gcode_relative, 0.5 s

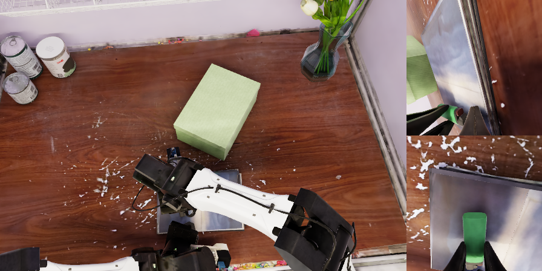R 228 65 49, 15 8 -98, 21 -98 -5, 23. L 165 44 33, 68 -22 -70, -67 21 -71, 0. Camera 9 -6 874, 43 2 -90, 1 -100 -2

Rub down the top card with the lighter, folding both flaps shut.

T1 G91 G1 X1.8 Y-20.4 Z0.9 A0.0 B-0.1 C-0.2 S0.0
T2 G91 G1 X-1.0 Y-0.2 Z1.1 A-0.1 B0.0 C-0.1 S0.0
